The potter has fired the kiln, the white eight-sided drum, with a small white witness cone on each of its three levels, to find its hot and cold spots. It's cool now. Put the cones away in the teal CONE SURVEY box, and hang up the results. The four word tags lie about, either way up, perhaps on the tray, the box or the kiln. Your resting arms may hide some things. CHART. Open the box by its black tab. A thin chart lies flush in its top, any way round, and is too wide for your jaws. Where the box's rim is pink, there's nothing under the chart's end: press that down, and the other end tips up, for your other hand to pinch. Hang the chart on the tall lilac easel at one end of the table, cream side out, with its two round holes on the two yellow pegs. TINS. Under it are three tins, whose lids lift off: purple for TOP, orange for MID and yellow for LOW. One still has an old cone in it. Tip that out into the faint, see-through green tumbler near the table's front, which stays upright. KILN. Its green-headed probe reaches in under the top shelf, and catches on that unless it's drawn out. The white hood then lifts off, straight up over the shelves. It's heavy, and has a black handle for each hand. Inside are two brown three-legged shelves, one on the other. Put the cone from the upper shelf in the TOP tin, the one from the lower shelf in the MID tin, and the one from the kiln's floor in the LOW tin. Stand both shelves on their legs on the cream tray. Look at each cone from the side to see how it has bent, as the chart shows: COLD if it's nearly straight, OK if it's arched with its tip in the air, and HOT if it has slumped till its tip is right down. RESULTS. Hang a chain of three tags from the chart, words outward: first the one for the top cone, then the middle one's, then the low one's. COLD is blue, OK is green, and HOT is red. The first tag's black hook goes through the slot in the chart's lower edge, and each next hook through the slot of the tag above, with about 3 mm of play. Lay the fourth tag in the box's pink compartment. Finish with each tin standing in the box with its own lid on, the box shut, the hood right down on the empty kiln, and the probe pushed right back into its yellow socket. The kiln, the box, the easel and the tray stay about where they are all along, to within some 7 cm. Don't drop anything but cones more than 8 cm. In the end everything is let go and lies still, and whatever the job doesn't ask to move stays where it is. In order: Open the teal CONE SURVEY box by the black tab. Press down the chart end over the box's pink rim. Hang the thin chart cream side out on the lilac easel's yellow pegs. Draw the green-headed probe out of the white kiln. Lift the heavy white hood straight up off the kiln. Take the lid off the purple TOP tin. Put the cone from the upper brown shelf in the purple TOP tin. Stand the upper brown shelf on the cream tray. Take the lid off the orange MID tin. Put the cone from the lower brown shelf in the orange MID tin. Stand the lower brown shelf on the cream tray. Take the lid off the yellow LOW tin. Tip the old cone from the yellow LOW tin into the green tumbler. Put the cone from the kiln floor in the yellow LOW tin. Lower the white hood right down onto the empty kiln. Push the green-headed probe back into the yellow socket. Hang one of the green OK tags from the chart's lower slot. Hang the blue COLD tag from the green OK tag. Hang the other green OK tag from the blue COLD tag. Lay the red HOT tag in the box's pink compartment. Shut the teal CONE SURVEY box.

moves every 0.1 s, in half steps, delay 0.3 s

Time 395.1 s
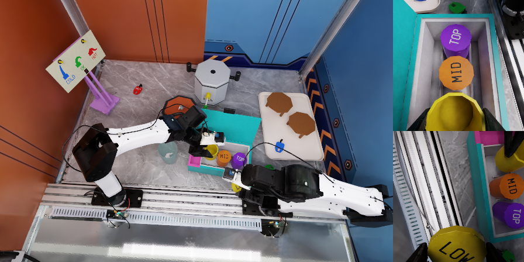C562 R541685296463591520532492594059 L520699334567574488483500402056

L502526504
L502526504
L500524504
L500514504
L500504502
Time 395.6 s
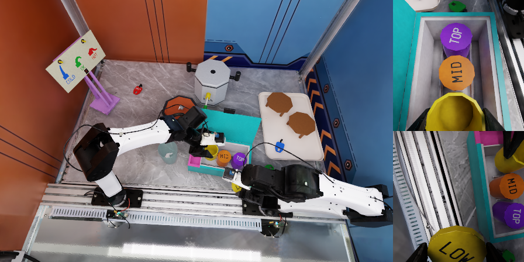C562 R541685296463591520532492594059 L521701334566574488483500402056

hold
hold
hold
hold
L498508502502500498500
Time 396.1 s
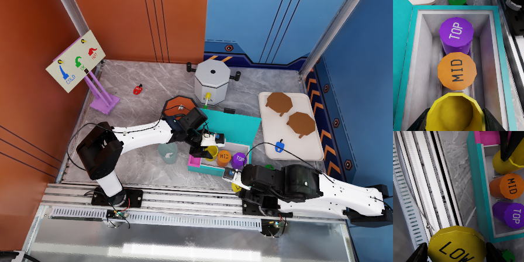C562 R541685296463591520532492594059 L521703334566574488483499402056

L498516504
L498528504
L502530504
L504528502
L502524502
L504518502
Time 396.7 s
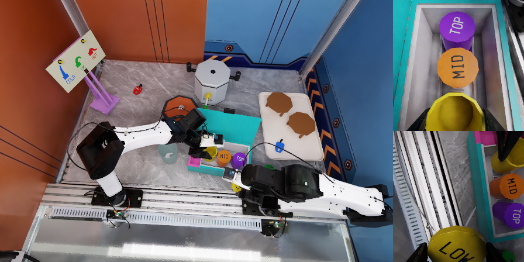C562 R541685296463591520532492594059 L520707335566574488483500401056

L502516502
L502516500
L500518498500500500500
L502518498
L502514500
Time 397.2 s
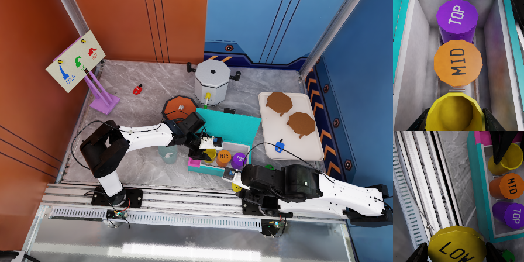C562 R541685296463591520532492594059 L520711335566574489483500401056

L502510500
L502504500
hold
hold
hold
